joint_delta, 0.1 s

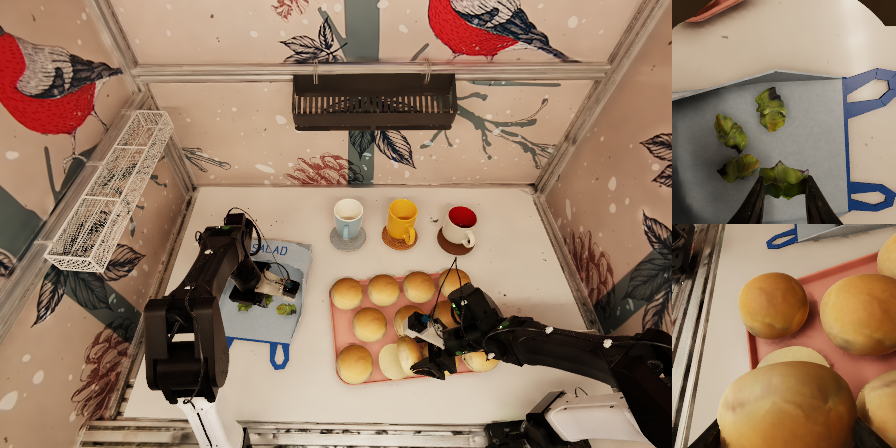R joints 29 78 24 -3 -41 -30, 183 -78 61, 4 77 -63, 95 -22 -21, 70. L joints -4 108 82 -64 12 108, 345 251 90, -3 -19 -98, -93 36 -4, 29. Camera -74 108 897, 61 -5 -79, -10 -99 -1

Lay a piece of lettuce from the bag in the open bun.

R500500499502499500498 L458418418550554430499
